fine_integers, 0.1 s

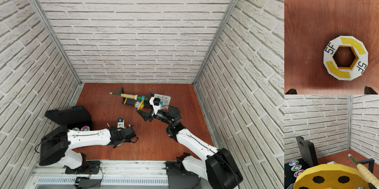R 267 -54 303, 44 90 9, 90 -43 -5, 76. L 188 80 62, 47 4 -88, 5 -100 -2, 77. Camera -112 -58 881, 63 0 -78, 1 -100 0
26696,-5360,30274,-14608,-8607,-15532,7559,18781,8009,6246,-30157,-690,-7610,7697

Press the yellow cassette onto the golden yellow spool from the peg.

26697,-5363,30273,-14596,-8625,-15518,6861,18710,5995,6772,-30606,69,-7679,7610
